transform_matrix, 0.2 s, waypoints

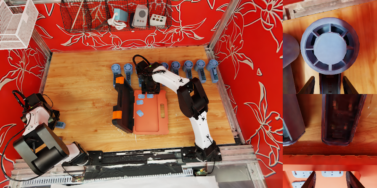R 350 -57 34, 3 1 -100, -2 -100 -1, 48. L 178 481 44, 5 31 -95, 98 -18 0, 47. Camera -103 5 888, 47 -1 -88, -3 -100 0
right matrix: 0.999 -0.018 0.026 0.350 -0.018 -1.000 0.011 -0.057 0.026 -0.011 -1.000 0.034; gripper: 0.048
left matrix: 0.168 0.984 0.053 0.178 0.935 -0.176 0.309 0.481 0.313 -0.002 -0.950 0.044; gripper: 0.047

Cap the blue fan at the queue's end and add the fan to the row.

right matrix: 1.000 -0.027 0.005 0.344 -0.027 -1.000 0.004 -0.060 0.005 -0.004 -1.000 0.023; gripper: 0.049
left matrix: 0.161 0.986 0.052 0.179 0.941 -0.169 0.293 0.482 0.298 0.002 -0.955 0.032
